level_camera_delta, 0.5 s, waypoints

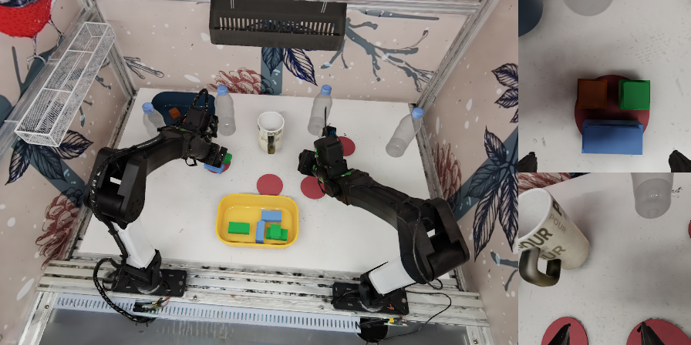R 162 813 560, -20 62 76, 95 32 -2, 48. L -156 865 607, 16 89 43, 93 1 -36, 91. Camera 946, 1 85 53, 100 -1 0

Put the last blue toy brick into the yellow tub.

R524474570543494494501 L502506493493502502500
